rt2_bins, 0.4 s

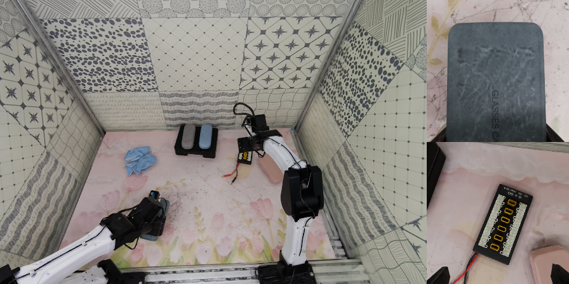R 515 -237 137, 53 6 -84, 13 -99 1, 91. L 197 181 84, 43 -9 -90, -24 -97 -2, 67. Camera -79 -31 898, 63 -3 -77, -4 -100 1

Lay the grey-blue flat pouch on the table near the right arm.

0 108 87 120 123 154 141 2 132 83 129 129 128 89 184
